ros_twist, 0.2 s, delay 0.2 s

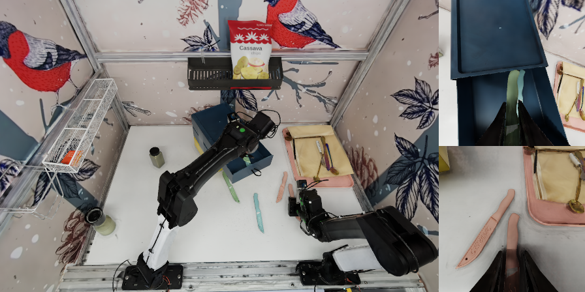R 281 -252 13, 76 1 -65, 2 -100 0, 34. L 403 -6 243, 63 4 -77, 28 -94 18, 17. Camera -133 85 883, 64 -2 -77, -2 -100 1

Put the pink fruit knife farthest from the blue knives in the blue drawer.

right_twist: {linear: {x: -0.003, y: -0.001, z: 0.000}, angular: {x: -0.01, y: 0.04, z: 0.03}}
right_gripper: {position: 0.035}
left_twist: {linear: {x: -0.005, y: 0.001, z: -0.092}, angular: {x: 0.07, y: -0.18, z: 0.01}}
left_gripper: {position: 0.000}
